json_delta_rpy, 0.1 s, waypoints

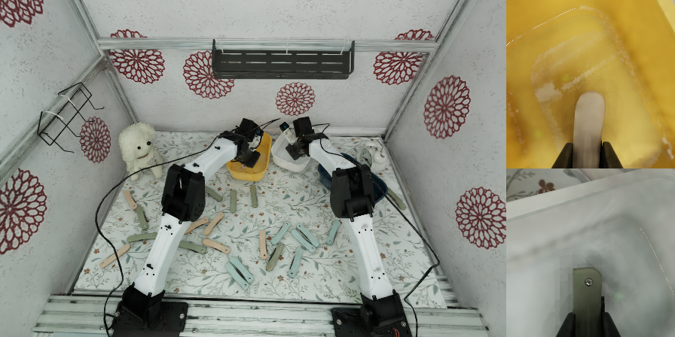R 634 -148 36, 64 6 -77, 51 -78 36, 22. L 558 49 43, 47 -15 -87, -51 -85 -12, 22. Camera -102 6 792, 63 3 -77, 3 -100 -1

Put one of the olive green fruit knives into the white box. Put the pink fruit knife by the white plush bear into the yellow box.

{"right": {"rotation": {"roll": 0.4, "pitch": 0.3, "yaw": -0.3}, "grip": 0.00}, "left": {"position": {"x": -0.5, "y": 1.2, "z": -0.2}, "rotation": {"roll": 0.2, "pitch": 0.0, "yaw": 1.3}, "grip": 0.00}}
